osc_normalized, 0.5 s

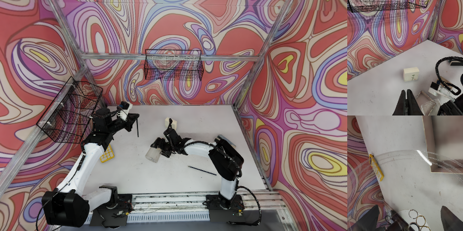R 277 85 85, 17 73 -67, -20 -64 -74, 84. L 355 182 319, 73 -63 -26, -65 -76 2, 5. Camera -142 -6 911, 65 -1 -76, 0 -100 2

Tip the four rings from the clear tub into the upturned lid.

[0.039, 0.005, -0.012, 0.090, 0.194, 0.001, -0.68, 0.000, 0.000, 0.000, 0.000, 0.000, 0.000, 0.97]
